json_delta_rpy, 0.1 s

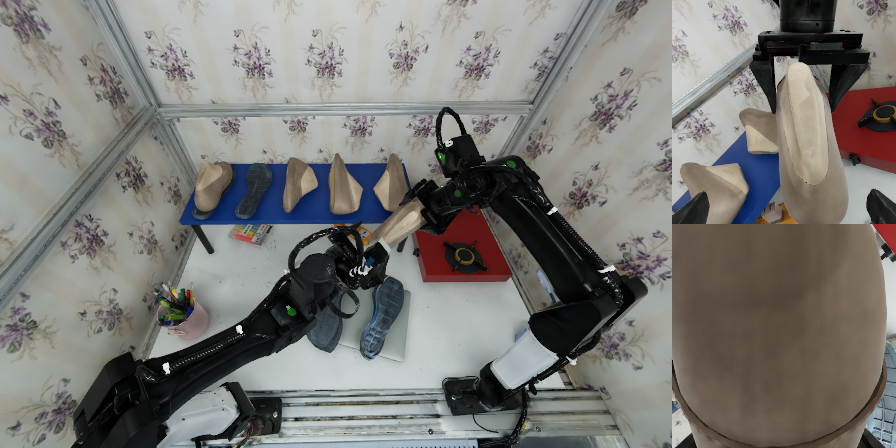R 361 -151 289, 40 34 -85, -63 -58 -52, 77. L 269 -27 309, 69 -73 -4, -63 -57 -52, 94. Camera -74 83 789, 64 -6 -76, -8 -100 1

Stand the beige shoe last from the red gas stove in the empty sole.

{"right": {"position": {"x": 0.1, "y": -0.4, "z": 0.5}, "rotation": {"roll": 0.2, "pitch": -0.1, "yaw": 0.0}, "grip": 0.38}}
